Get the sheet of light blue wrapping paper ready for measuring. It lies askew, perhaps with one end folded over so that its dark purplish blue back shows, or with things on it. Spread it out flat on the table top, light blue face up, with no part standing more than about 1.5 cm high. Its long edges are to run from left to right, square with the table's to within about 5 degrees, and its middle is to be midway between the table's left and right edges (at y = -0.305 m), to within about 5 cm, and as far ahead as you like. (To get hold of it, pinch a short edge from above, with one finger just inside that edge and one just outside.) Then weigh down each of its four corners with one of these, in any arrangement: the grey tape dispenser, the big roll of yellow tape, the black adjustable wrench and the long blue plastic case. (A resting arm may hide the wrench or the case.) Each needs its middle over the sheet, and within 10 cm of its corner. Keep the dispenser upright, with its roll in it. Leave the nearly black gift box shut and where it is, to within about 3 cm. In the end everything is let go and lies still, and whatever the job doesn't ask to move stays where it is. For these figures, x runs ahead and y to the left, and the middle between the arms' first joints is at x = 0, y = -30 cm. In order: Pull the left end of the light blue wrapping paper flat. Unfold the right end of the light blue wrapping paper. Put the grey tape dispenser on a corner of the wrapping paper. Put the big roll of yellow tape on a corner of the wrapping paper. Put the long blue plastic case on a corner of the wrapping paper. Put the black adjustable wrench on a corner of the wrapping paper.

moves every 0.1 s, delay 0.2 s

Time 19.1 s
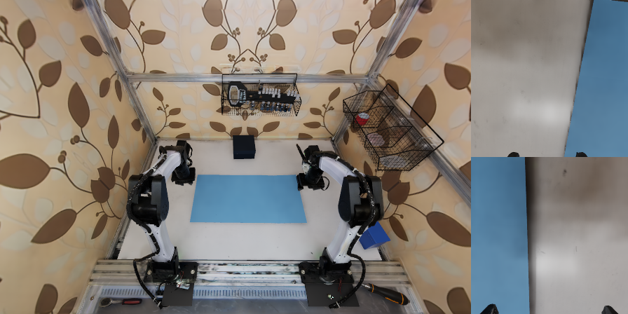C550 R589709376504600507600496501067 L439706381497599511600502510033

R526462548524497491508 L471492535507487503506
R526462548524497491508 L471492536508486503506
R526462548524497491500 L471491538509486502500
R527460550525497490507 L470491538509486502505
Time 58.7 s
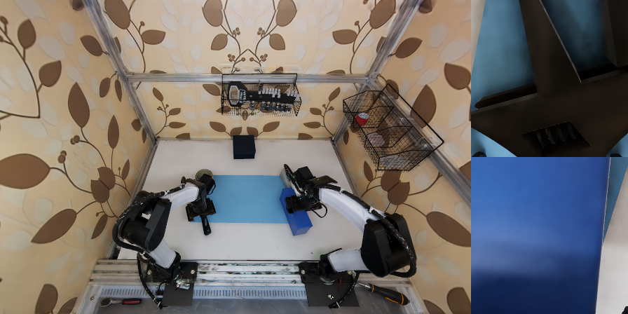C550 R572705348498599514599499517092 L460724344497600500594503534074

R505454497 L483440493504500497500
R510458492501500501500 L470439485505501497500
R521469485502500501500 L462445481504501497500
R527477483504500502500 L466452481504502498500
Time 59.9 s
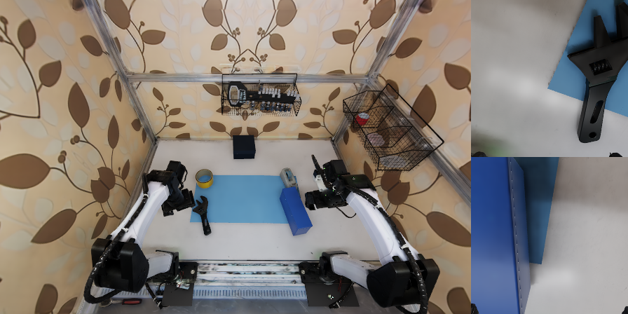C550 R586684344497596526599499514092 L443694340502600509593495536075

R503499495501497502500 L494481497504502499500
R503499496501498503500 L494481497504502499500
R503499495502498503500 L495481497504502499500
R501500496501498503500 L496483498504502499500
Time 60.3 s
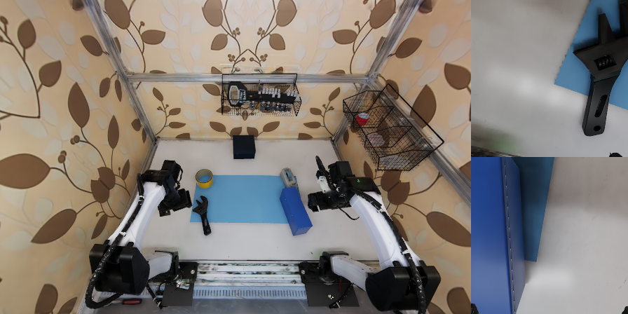C550 R588683342496596528599499515092 L441692339503600509593494535075

R498500497501498502500 L498485498504502499500
R497500499 L499487499504501499500
R496501499 L500487499504501498500
R497501499 L500487500504501498500
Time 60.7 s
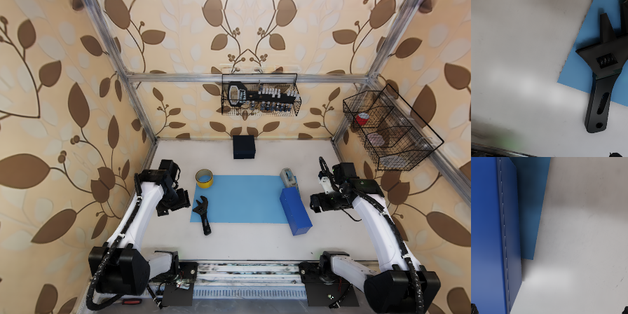C550 R590683342496596529599500516092 L440690338503600509594494534075

R496500499 L499487500504501499500
R497500500 L500489500504501499500
R498499500 L500494499
hold
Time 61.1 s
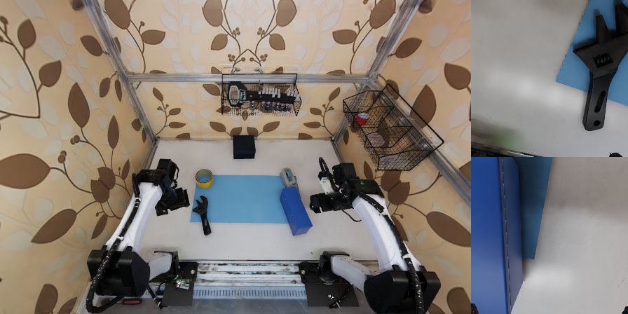C550 R589683341495596528599500516092 L440688338504599511594492534075

hold
hold
hold
hold
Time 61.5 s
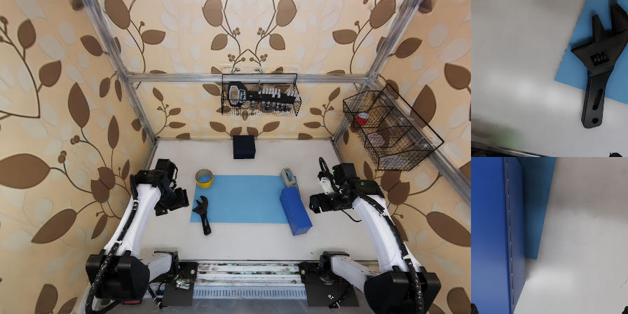C550 R589683341494596529599501517092 L440687338505599512594491533075

hold
hold
hold
hold
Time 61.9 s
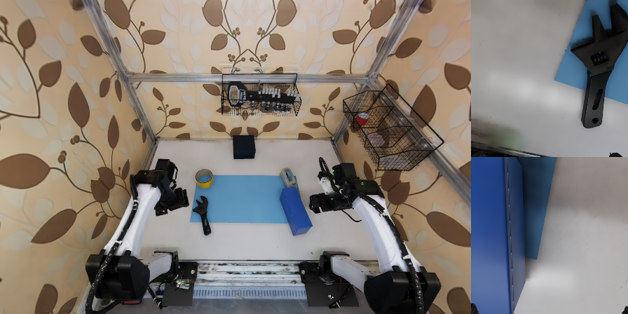C550 R589683341494596529599501517092 L440687338505599512594491533075

hold
hold
hold
hold
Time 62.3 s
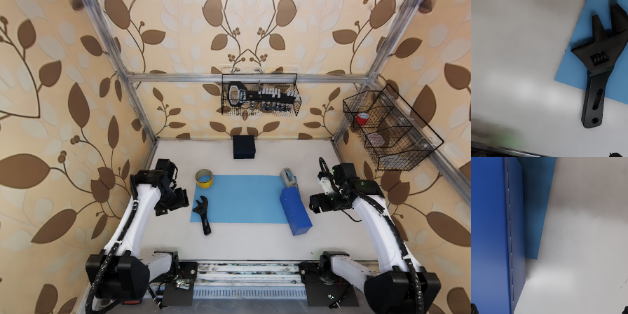C550 R589683341494596529599501517092 L440687338505599512594491533075

hold
hold
hold
hold
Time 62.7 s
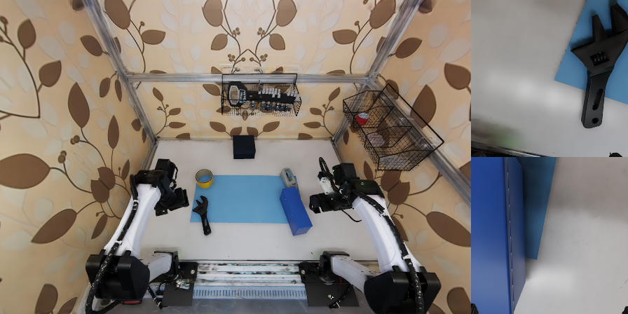C550 R589683341494596529599501517092 L440687338505599512594491533075

done
